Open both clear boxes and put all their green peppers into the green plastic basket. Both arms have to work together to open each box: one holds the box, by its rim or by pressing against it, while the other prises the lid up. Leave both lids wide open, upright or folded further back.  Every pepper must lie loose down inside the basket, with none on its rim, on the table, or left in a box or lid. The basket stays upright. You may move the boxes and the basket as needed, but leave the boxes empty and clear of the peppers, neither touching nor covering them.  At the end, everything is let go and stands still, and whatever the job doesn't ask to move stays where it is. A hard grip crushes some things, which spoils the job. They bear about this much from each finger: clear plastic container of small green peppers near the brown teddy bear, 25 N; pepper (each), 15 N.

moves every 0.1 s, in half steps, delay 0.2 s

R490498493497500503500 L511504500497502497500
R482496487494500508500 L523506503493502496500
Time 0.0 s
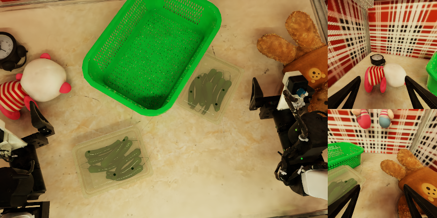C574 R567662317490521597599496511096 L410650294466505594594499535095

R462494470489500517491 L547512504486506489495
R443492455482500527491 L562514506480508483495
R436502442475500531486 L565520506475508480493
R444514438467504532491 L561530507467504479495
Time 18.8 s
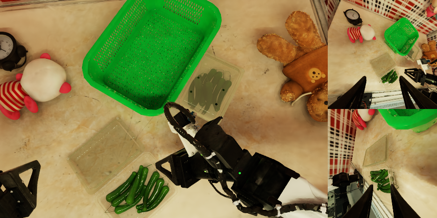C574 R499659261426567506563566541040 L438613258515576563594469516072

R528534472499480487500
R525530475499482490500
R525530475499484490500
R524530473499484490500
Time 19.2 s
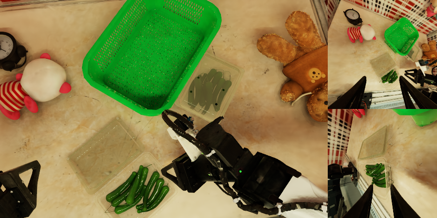C574 R502662259430571501562561549040 L438613258515576563594469516072

R521528476497488492500
R517522480496492493500
R514520483494494494500
R511518483493496496500
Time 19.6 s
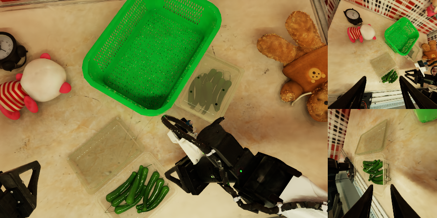C574 R504664258432573499561558554040 L438613258515576563594469516072

R510516484493498496500
R509514486493498499500
R508514489494498497500
R506510492
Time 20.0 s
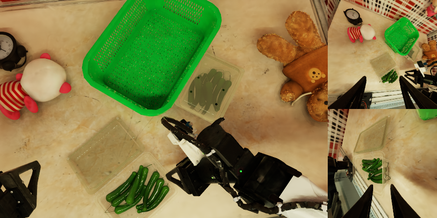C574 R504665257433574497561558554040 L438613258515576563594469516072

R501504496
hold
hold
R493512499
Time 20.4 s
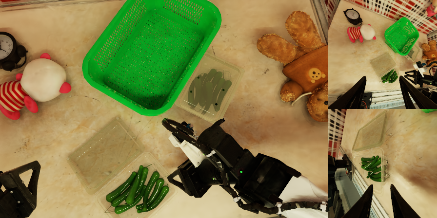C574 R505666256433574496561558554040 L438613258515576563594469516072

R484520499
R473534499500504500500
R460544500
R459542501501506501500
R460534511504508504500
R469516517506508506495
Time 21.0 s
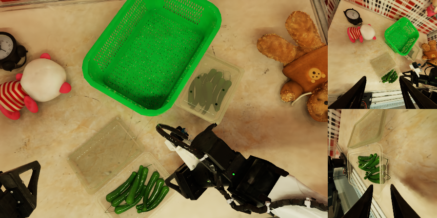C574 R502673253435576493561558553040 L438613258515576563594469516072

R477504517506508506495
R484498516504508504493
R489500511504506501493
R492502508503506500493
